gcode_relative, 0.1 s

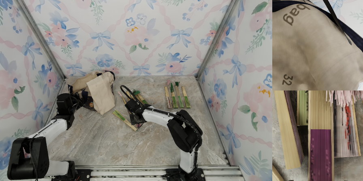R 320 -52 38, 35 8 -93, 22 -98 0, 51. L 426 330 178, 94 10 -33, 25 47 85, 7. Camera -120 -40 889, 63 0 -78, -1 -100 0

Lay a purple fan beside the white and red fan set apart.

T1 G91 G1 X-0.3 Y-0.1 Z0.3 A-0.1 B-0.2 C0.0 S50.5
T2 G91 G1 X0.0 Y0.0 Z0.0 A0.0 B0.0 C0.0 S0.0
